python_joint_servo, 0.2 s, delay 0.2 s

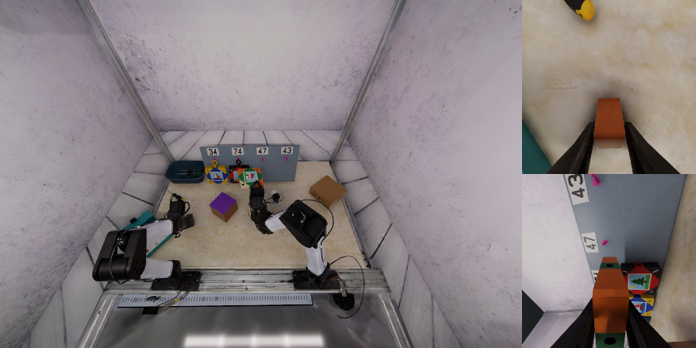R joints 48 111 47 62 45 99, 406 -42 181, 100 4 -1, -1 13 -99, 30. L joints 3 80 26 -8 -8 -13, 280 340 18, 47 15 -87, 29 -96 -1, 38. Camera -142 -67 893, 66 0 -75, 0 -100 0
right.servo_j([0.830, 1.938, 0.821, 1.079, 0.782, 1.724])
right.gripper.move(0.030)
left.servo_j([0.049, 1.392, 0.447, -0.136, -0.132, -0.231])
left.gripper.move(0.038)

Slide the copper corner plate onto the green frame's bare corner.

right.gripper.move(0.000)
left.servo_j([0.051, 1.396, 0.455, -0.145, -0.127, -0.221])
left.gripper.move(0.037)
